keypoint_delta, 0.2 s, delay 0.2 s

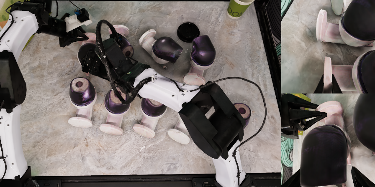R -137 742 393, -59 65 48, 74 67 1, 83. L -182 765 522, 69 70 18, 20 5 -98, 12. Camera 828, 2 93 37, 100 -2 0

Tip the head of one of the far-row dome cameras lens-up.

R498501496504471529496492519 L499497501496501513501502489
